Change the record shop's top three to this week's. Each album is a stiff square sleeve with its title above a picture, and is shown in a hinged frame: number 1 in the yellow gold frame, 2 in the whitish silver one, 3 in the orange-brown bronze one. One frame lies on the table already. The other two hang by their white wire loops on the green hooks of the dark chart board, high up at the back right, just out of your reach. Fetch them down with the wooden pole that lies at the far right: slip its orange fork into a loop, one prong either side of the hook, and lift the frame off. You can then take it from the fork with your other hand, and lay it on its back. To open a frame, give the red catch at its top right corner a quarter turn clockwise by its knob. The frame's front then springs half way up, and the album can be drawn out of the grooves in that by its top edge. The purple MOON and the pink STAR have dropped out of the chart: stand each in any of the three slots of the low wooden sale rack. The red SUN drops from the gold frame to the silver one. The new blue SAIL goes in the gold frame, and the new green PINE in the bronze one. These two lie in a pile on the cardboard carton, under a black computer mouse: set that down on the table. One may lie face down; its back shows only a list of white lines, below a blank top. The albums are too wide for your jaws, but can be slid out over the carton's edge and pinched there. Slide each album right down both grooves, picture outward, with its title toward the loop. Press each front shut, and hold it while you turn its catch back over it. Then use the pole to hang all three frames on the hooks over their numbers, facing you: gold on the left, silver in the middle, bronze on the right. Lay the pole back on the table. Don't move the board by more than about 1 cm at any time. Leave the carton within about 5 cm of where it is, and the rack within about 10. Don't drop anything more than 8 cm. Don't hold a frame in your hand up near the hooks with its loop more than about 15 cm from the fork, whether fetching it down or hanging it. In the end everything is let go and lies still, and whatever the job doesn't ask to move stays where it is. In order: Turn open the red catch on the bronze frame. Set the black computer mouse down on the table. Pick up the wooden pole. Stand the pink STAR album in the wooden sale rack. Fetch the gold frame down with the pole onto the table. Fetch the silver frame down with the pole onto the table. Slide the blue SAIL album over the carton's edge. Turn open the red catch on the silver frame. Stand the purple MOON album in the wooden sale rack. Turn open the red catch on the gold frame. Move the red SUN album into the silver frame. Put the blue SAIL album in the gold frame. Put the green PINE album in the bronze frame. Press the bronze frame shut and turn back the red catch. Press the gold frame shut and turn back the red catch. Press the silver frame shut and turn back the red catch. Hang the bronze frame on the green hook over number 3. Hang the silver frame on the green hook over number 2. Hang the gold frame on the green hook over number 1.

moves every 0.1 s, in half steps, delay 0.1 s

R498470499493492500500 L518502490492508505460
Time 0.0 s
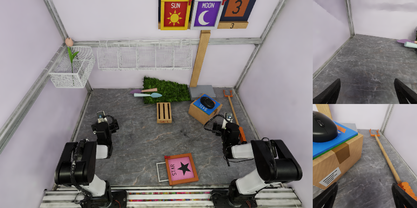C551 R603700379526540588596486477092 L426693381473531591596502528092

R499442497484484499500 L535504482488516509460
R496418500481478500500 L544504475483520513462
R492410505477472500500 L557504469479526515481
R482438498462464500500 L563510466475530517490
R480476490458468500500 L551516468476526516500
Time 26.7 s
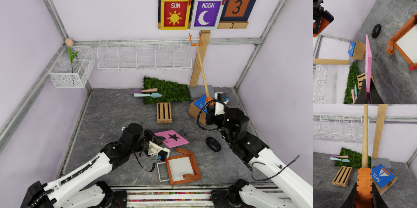C551 R561638366486524596599498515021 L511667335580544541481583447003

R484400499520512510490 L504484540500478477497
R489402498520514510490 L504480540500476477497
R488402497520514510490 L502478542501476475497
R471390498520510510490 L504480547501472472497
R488404497520510510490 L501482536502478478497
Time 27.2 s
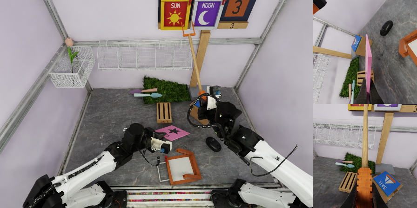C551 R550627367484519597599497517021 L512667342578539550497581441003

R491406499518512509490 L502480539501476475497
R487404499518512509490 L504476543502472471497
R477398500518510509490 L506480544500472469497
R475398503516512508490 L504482550497466467497
R478402510516514505490 L505478557497462463497
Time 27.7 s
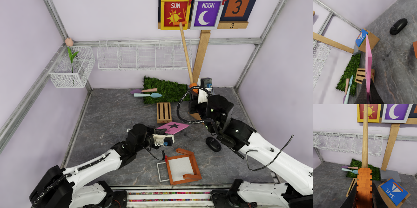C551 R540618368482515597598498519021 L514669348574534558513578438003

R481412519514516504490 L505476564498458458497
R489426526512516503490 L505476569497456456497
R501446536511520502490 L503470568498454454497
R509456543509520501490 L503462570499452452497
R514464549508520503490 L505454571500452451497
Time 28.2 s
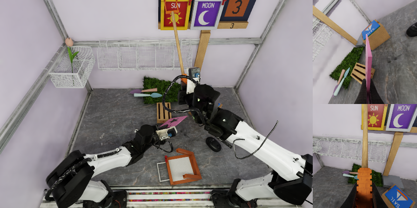C551 R529610373484512598599496516021 L516675358563530572540567437003

R517464553508520503490 L504450573501452449497
R526458535510518504490 L502454572501452449497
R530452516510516506490 L499462570500452451497
R533448499512512507490 L500466568500452451497
R534444498512512507490 L498472567499452452497
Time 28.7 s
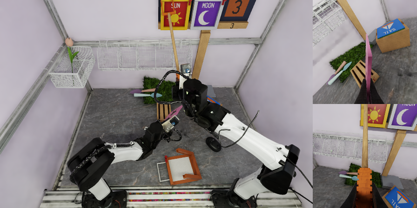C551 R526613381489515598599493512021 L519676371547524585568551448003

R534444498512512507490 L498474567499452452497
R534444498512512507490 L497480566498452454497
R530452497511510509490 L496484563495452455497
R523468498507508507490 L495492561494452456497
R515478495506504506490 L494498555492454460497
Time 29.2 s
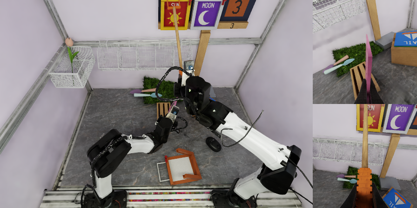C551 R529609382493512599600494508021 L522676384527521594590530467003

R509480494504502505490 L492508547492460467497
R506480494504500505490 L488512538494464472497
R503486495 L486508522495474481497
R499492497 L488506519497478486497
R498500499 L491502518498480487497
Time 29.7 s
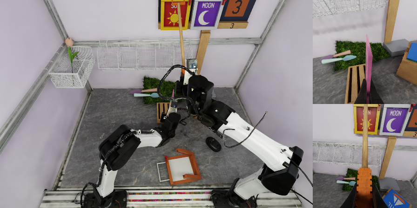C551 R531606381494509599600496506021 L523679392512522597598512485003

R497504501 L494500522498482487497
R496506502 L493504519497482489497
R496506502 L493504519497484489497
R496506502 L492504521496482491497
R497506501 L489504517498484492497
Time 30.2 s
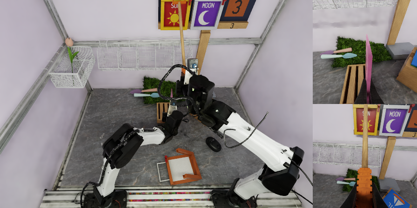C551 R531605381494509599600497506021 L524680395506524597600504493003

R497506501 L488502511500488496497
R497506501 L486500508501490498497
R497506501 L487498506502492501497
R497506501 L489496507502494501497
R497506501 L489494507502494501497
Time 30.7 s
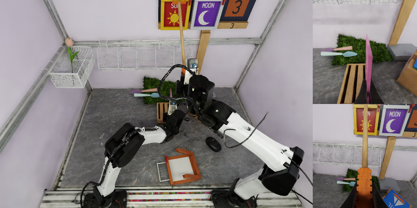C551 R531605381494509599600497506021 L524681396503526597600501496003

R497506501 L491494506
R497504501 L495496504
R497504501 L496498502
R497506501
R499504502
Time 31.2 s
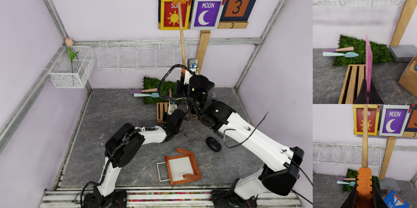C551 R531605381494509599600497506021 L523680396501525597600502498003

R499504502
R497504501
R499504502
R499504502 L499510509
R499504502 L498518515
R499504502 L498516515
R499504502 L499514516
R499504502 L505506515
R499504502 L507504516505502496497
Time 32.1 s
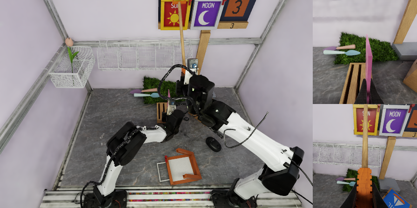C551 R531605381494509599600497506021 L521684398499527596600504500003

R499504502 L509500512505502496497
R499504502 L507500511505504496497
R499504502 L507498511505504496497
R499504502 L507500516505504496497
R499504502 L507504516
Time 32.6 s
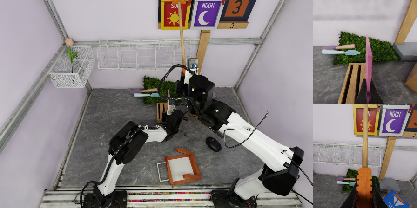C551 R531605381494509599600497506021 L521686400499526597600503500003

R499504502 L507500511
L507494507
L510492504
L508492503
L508492503
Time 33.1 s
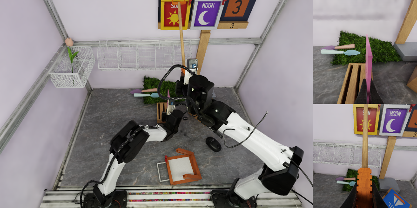C551 R531606381494509599600496506021 L521688401499526597600503501003

L508494503
L505494503
L503496502
hold
hold
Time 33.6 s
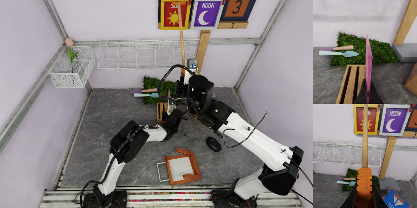C551 R531606381494509599600496506021 L522687402501524597600502499003

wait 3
R499504506 L500510500499498502497
R499510513499502497490 L500518500496498502497
R498514522498504496490 L500522500495498504497
R495514523 L500520500
R495508523498504499490 L498520499499500502497
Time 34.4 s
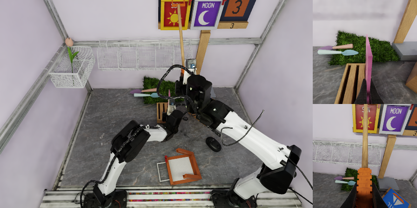C551 R531608384496511599600494505021 L523689402501525597600503499003

R499500521 L498522499502500501497
R499492521502504501490 L497524498508500498497
R501488522 L495528497513500498497
R497484524503504502490 L491532495515500498497
R495484527503504502490 L493528493517498499497
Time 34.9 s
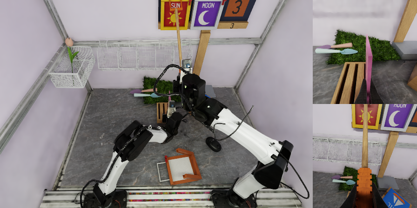C551 R530612388498513599600493503021 L523693402501522598600502498003

R491480530505504503490 L492520490520498498497
R491478530505504503490 L492514490520498498497
R491478530505504503490 L494512487523498498497
R490476531505504503490 L494516487522498499497
R489476529505504503490 L494512487514496500497
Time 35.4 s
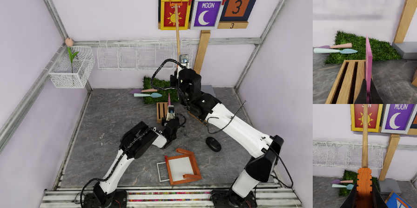C551 R527610394500511599600494501021 L522699401502511599600502498003

R489476529506504506490 L493506489509496501497
R494472517506502506490 L494500491
R496468510506502506490 L492500490
R498462499507500507490 L492500490
R497456493507500507490 L494502491
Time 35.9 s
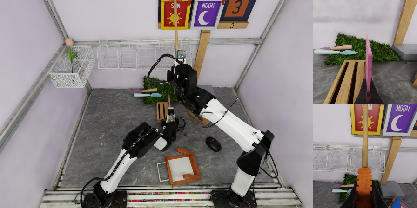C551 R525608399501509600600496500021 L522700401502506600600502498003

R499456490509498508490 L493504493
R497456489509498508490 L494504494
R496462491507500507490 L496506495
R497458489509498508490 L497506498
R497454489511498509490 L497504501
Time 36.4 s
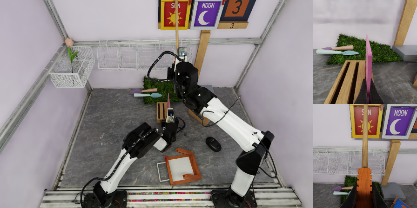C551 R525605399501508600600498499021 L522699400501505600600501499003

R496454488511498509490 L497504501
R496454488511498509490 L497504501
R496454488511498509490 L497504501
R496456488511498509490 L497504501
R496456488511498509490 L498504499
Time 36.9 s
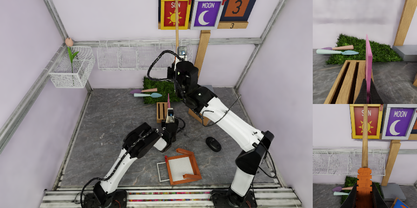C551 R525604399501507600600498499021 L522699400501505600600501499003

R496456488511498509490
R496456488511498509490
R498460487509498508490
R501470491507500507490
R503480495506500506490
R504486498504502505490
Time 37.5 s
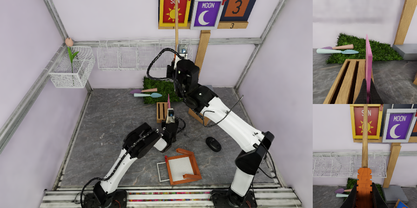C551 R524600398499505600600501501021 L522700400501506600600502499003

R506488499
R504490498
R504494498
R503496499
hold
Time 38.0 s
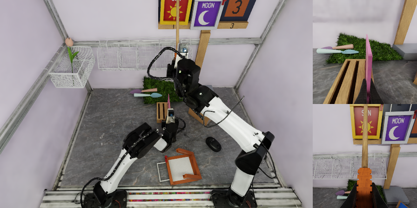C551 R524599398500503600600502500021 L522700400501506600600502499003

hold
hold
hold
hold
hold
L500498500500502500540
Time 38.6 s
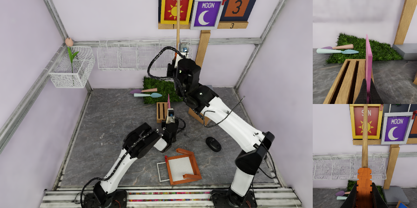C551 R525598398500503600600502500021 L522700400501506600600502499003

L500498500500502500540
R500504500 L503496502501502498533
R500504500 L507488504502504497509
R500504500 L509488505502504497505
R500504500 L509488505502504497500
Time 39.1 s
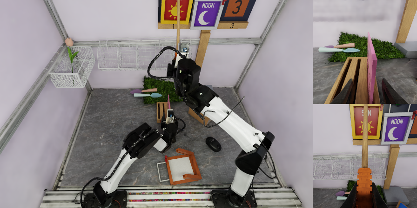C551 R525598398500503600600503500021 L521702399499507600600504500049

R500504500 L507488504
R500504500 L507488504
R501498491500498500490 L504468482
R503492480 L504448460
R507488466502494501490 L495436443503502507500
R513484452502494501490 L493436435502502513500
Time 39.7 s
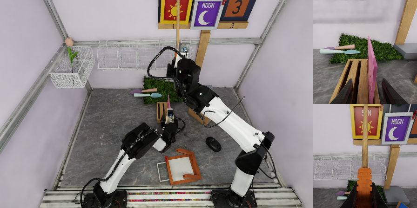C551 R524598397499503600600502500021 L520697397500506600600503499049

R524484435502492501490 L483450440500500526500
R530476425502492501490 L472462450500498538500
R531486416501492503490 L464468463501498548500
R528498414499492502490 L462470470501500555500
R523520413493494500490 L465468476502500558500
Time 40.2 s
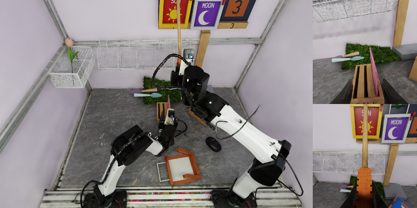C551 R526598384494504600600502506021 L517685388502504600598519498049

R518532417491496499490 L468466483502500558500
R515530438492500497490 L480476487501500543500
R515540441489502495490 L479482492501500543500
R515548438487504494490 L479486496499502547500
R515550441485504493490 L480490497497502543500
